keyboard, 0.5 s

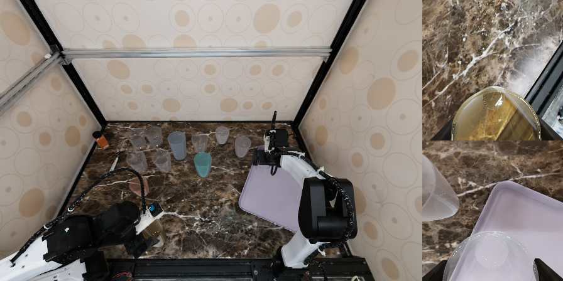R 252 710 490, 0 84 54, 100 0 -1, 93. L -199 666 169, 41 87 29, 58 -1 -81, 82. Camera 798, 0 77 64, 100 -1 0

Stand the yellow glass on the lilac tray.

R> a4 r13 s18 q2 L> a11 r20 s4 k2 q1 j2 x4
